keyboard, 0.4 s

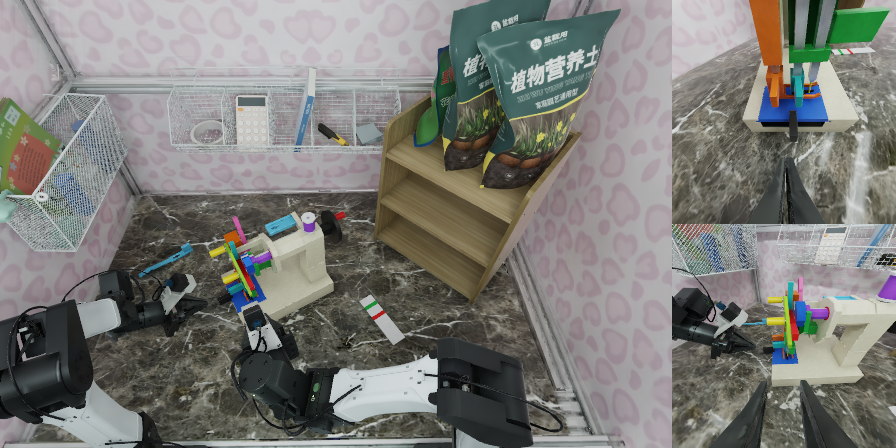R -161 698 332, -45 26 86, 89 0 46, 34. L -327 820 441, 74 48 47, 52 4 -86, 0. Camera 879, -1 77 64, 100 1 0

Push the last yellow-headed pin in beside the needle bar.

R> x1 L> d10 f3 w1 k1 l1
